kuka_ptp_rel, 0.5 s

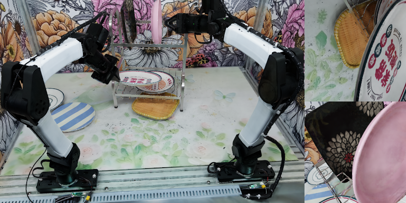R joints 23 80 84 -16 -25 10, 372 -72 416, 66 73 -19, 68 -68 -27, 24. L joints -25 76 74 -55 13 -76, 285 133 236, 39 -42 -82, 61 -55 57, 4. Camera -556 42 763, 79 -4 -61, -6 -100 -1

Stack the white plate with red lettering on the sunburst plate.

R: GRIP(23.8)
L: PTP_REL {A1 -7.79, A2 9.44, A3 2.96, A4 8.27, A5 -10.62, A6 -10.86}
L: GRIP(0.0)
